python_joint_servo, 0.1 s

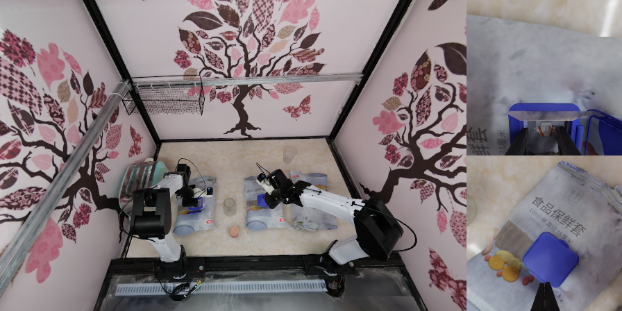R joints 39 86 52 -27 0 -1, 273 -82 98, 37 30 -88, 64 -77 0, 0. L joints 0 99 56 -45 12 82, 289 270 37, 4 -20 -98, -99 -13 -2, 29. Camera -139 61 914, 64 1 -77, -2 -100 -3
right.servo_j([0.680, 1.496, 0.900, -0.479, -0.005, -0.012])
right.gripper.move(0.000)
left.servo_j([0.003, 1.721, 0.974, -0.787, 0.208, 1.433])
left.gripper.move(0.029)

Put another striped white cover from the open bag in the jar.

left.servo_j([0.005, 1.747, 0.964, -0.773, 0.217, 1.443])
